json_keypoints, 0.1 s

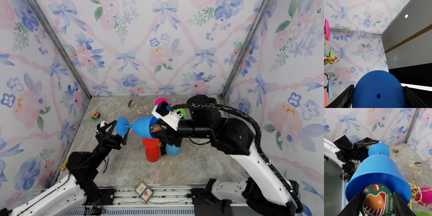R 149 -38 453, 27 85 -45, 95 -30 0, 48. L 203 117 387, 62 -62 47, -19 47 86, 74. Camera -107 -59 879, 64 1 -77, -1 -100 -1
{"right": {"points": [117.2, -141.0, 506.3, 117.2, -28.3, 452.9, 181.8, -48.6, 452.9]}, "left": {"points": [127.9, 191.1, 329.8, 193.7, 138.5, 427.3, 211.8, 94.6, 345.9]}}

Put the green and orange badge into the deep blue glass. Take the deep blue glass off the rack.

{"right": {"points": [119.1, -134.1, 506.9, 127.6, -21.9, 456.6, 180.6, -39.5, 457.2]}, "left": {"points": [127.9, 191.1, 329.8, 195.0, 135.5, 421.6, 210.6, 97.7, 351.6]}}
